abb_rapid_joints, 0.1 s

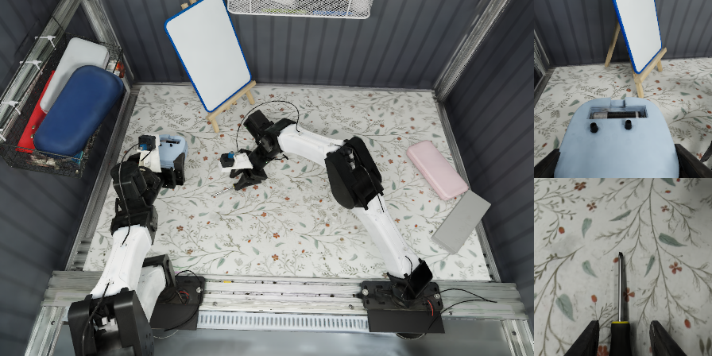R joints 42 145 118 -46 -42 -65, 319 144 30, -31 65 -70, 91 42 -1, 40. L joints 13 47 16 14 17 7, 311 322 172, 95 -9 -28, -10 -100 -1, 88. Camera -169 45 885, 51 0 -86, 3 -100 1
T_ROB_R: MoveAbsJ [42.1,144.6,117.9,-46.0,-42.4,-65.4], vmax, fine, tool0;
T_ROB_R: g_MoveTo 39.7;
T_ROB_L: MoveAbsJ [13.0,46.8,16.0,13.7,17.3,6.8], vmax, fine, tool0;
T_ROB_L: g_MoveTo 88.4;

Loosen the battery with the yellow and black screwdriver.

T_ROB_R: MoveAbsJ [42.6,145.2,115.7,-43.4,-41.1,-64.5], vmax, fine, tool0;
T_ROB_R: g_MoveTo 38.0;
T_ROB_L: g_MoveTo 47.5;
